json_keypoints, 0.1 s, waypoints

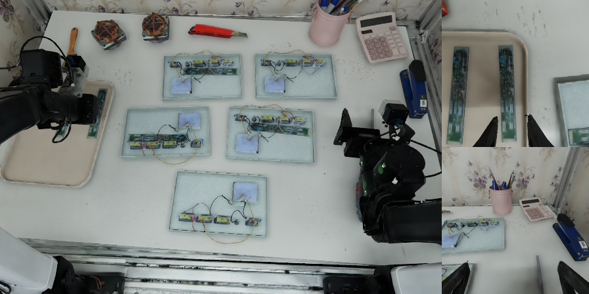R 351 -312 128, 98 -12 -14, -12 -99 2, 95. L 409 326 60, 47 -5 -88, -7 -100 1, 30. Camera 5 -5 718, 42 1 -91, 0 -100 -1
{"right": {"points": [233.5, -297.9, 144.8, 358.2, -254.9, 126.4, 344.7, -369.4, 128.7]}, "left": {"points": [352.3, 331.5, 165.5, 407.4, 301.1, 60.4, 410.9, 350.8, 59.7]}}

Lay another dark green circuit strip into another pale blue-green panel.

{"right": {"points": [233.5, -297.9, 144.9, 358.2, -254.9, 126.6, 344.7, -369.4, 128.9]}, "left": {"points": [357.3, 337.5, 162.9, 415.0, 309.1, 58.5, 417.7, 358.7, 58.4]}}
